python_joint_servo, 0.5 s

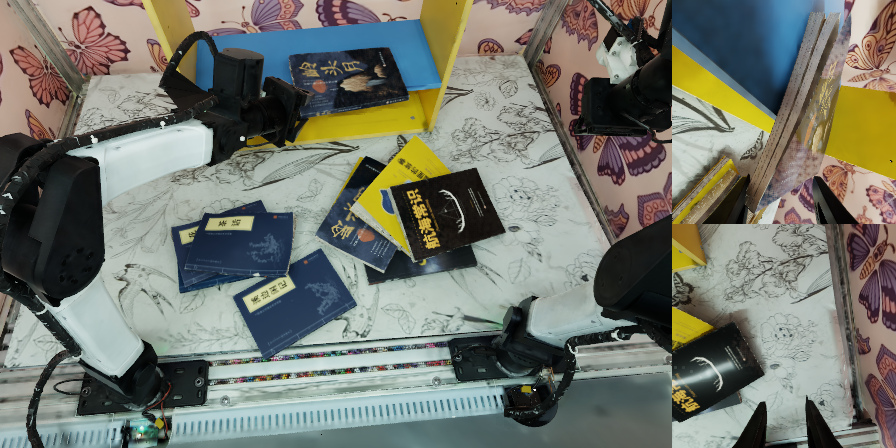R joints -25 81 91 -79 -5 -15, 275 -414 247, 35 -6 -93, -16 -99 0, 28. L joints -30 104 70 3 12 -83, 438 12 164, 63 -60 -50, 36 -34 87, 46. Camera -115 2 710, 49 -4 -87, -8 -100 0
right.servo_j([-0.443, 1.414, 1.584, -1.379, -0.095, -0.254])
right.gripper.move(0.028)
left.servo_j([-0.525, 1.819, 1.228, 0.053, 0.207, -1.449])
left.gripper.move(0.046)

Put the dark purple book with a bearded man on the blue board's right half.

right.gripper.move(0.029)
left.servo_j([-0.721, 1.656, 0.979, 0.238, 0.018, -1.550])
left.gripper.move(0.057)
